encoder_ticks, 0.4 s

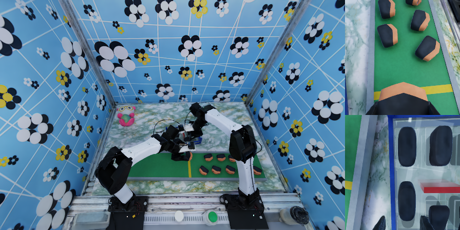R joints 28 123 106 -68 -20 -71, 363 -50 98, -8 34 -94, 99 16 -3, 38. L joints -40 93 59 -26 37 46, 222 -15 115, -10 -70 -70, -99 11 3, 52. Camera -112 64 893, 63 0 -77, -1 -100 -1
2370,3453,3257,1276,1825,1240,38,1597,3109,2722,1753,2467,2566,52

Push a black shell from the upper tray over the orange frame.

2373,3454,3256,1290,1832,1231,38,1596,3096,2735,1747,2465,2566,38
